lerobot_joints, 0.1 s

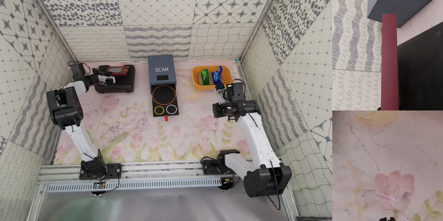R joints 4 55 54 -58 -5 -7, 238 -277 185, 49 12 -86, 20 -98 -2, 0. L joints 12 116 76 3 52 101, 522 286 139, 64 -67 -37, -49 0 -87, 13. Camera -187 -10 941, 49 -2 -87, -4 -100 0
{"right_j1.pos": 3.6, "right_j2.pos": 55.0, "right_j3.pos": 53.7, "right_j4.pos": -58.0, "right_j5.pos": -5.3, "right_j6.pos": -7.1, "right_grip.pos": 0, "left_j1.pos": 12.5, "left_j2.pos": 116.2, "left_j3.pos": 76.5, "left_j4.pos": 2.7, "left_j5.pos": 52.2, "left_j6.pos": 101.2, "left_grip.pos": 14}

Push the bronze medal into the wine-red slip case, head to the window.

{"right_j1.pos": 3.4, "right_j2.pos": 55.2, "right_j3.pos": 53.3, "right_j4.pos": -60.1, "right_j5.pos": -4.3, "right_j6.pos": -8.2, "right_grip.pos": 0, "left_j1.pos": 12.5, "left_j2.pos": 116.2, "left_j3.pos": 76.5, "left_j4.pos": 2.7, "left_j5.pos": 52.2, "left_j6.pos": 101.2, "left_grip.pos": 0}
